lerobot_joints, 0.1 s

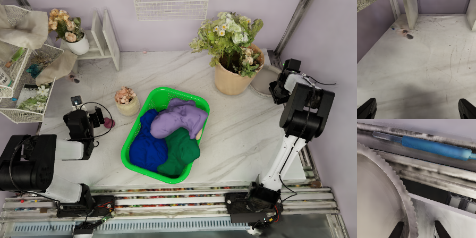R joints -22 124 87 -30 5 54, 456 -496 19, 32 -24 -92, -93 -25 -26, 34. L joints -1 90 18 49 -20 0, 365 354 78, 86 32 -39, 30 -95 -12, 91. Camera -99 -29 859, 47 -1 -88, -2 -100 0
{"right_j1.pos": -21.9, "right_j2.pos": 124.3, "right_j3.pos": 87.1, "right_j4.pos": -29.6, "right_j5.pos": 5.3, "right_j6.pos": 54.4, "right_grip.pos": 37, "left_j1.pos": -1.2, "left_j2.pos": 90.1, "left_j3.pos": 17.9, "left_j4.pos": 49.1, "left_j5.pos": -19.5, "left_j6.pos": 0.1, "left_grip.pos": 100}

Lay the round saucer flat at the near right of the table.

{"right_j1.pos": -22.1, "right_j2.pos": 124.5, "right_j3.pos": 87.8, "right_j4.pos": -28.6, "right_j5.pos": 5.4, "right_j6.pos": 53.1, "right_grip.pos": 33, "left_j1.pos": -1.2, "left_j2.pos": 90.1, "left_j3.pos": 17.9, "left_j4.pos": 49.1, "left_j5.pos": -19.5, "left_j6.pos": 0.1, "left_grip.pos": 100}
